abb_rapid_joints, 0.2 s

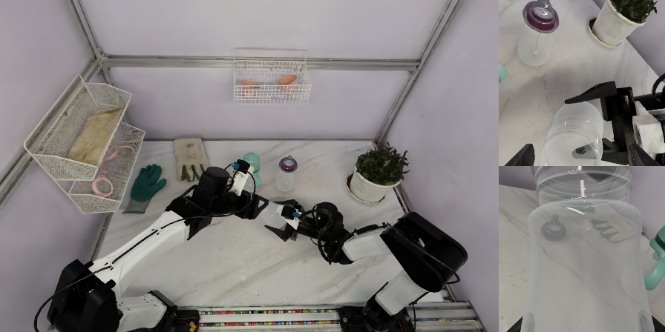R joints 33 93 23 56 -27 -26, 285 -22 116, 47 85 -23, 86 -38 32, 78. L joints -34 71 53 -15 21 -16, 279 39 221, 43 -74 -52, -62 -66 43, 69. Camera -143 82 870, 65 -3 -76, -2 -100 2
T_ROB_R: MoveAbsJ [32.8,93.0,23.3,55.5,-27.1,-26.1], vmax, fine, tool0;
T_ROB_R: g_MoveTo 78.1;
T_ROB_L: MoveAbsJ [-34.3,71.2,52.9,-14.9,21.4,-16.4], vmax, fine, tool0;
T_ROB_L: g_MoveTo 69.3;

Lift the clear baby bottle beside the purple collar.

T_ROB_R: MoveAbsJ [33.1,93.1,23.7,57.8,-28.1,-24.4], vmax, fine, tool0;
T_ROB_R: g_MoveTo 37.3;
T_ROB_L: MoveAbsJ [-34.2,71.5,52.6,-15.8,21.9,-15.4], vmax, fine, tool0;
T_ROB_L: g_MoveTo 69.7;
